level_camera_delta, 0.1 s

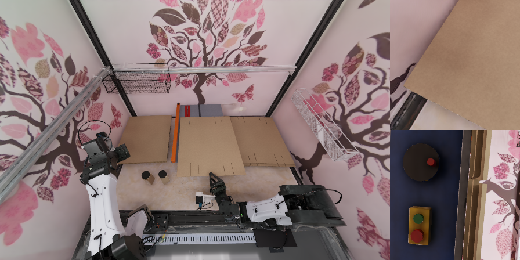R 78 659 230, -36 11 93, -8 -99 9, 58. L -397 553 320, -36 66 66, 88 0 48, 75. Camera 800, -1 77 64, 100 1 0

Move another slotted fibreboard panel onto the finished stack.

R492500528501495504500 L500500500500500500501
